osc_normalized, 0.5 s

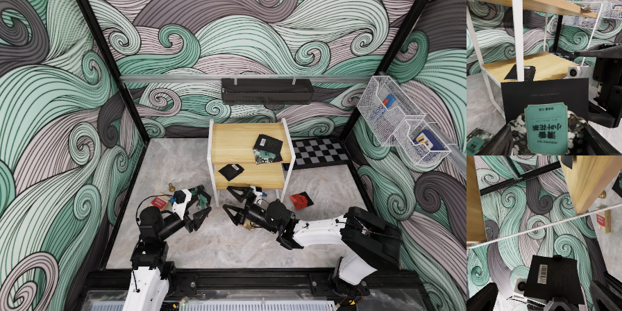R 234 90 220, 52 86 4, -22 18 -96, 93. L 216 182 214, 66 -74 -13, -73 -68 13, 67. Camera -131 74 890, 64 0 -76, 0 -100 0

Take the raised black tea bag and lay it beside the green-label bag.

[0.007, -0.005, -0.001, -0.003, -0.001, 0.004, -1.00, 0.062, 0.134, -0.281, 0.300, 0.428, 0.234, -0.36]
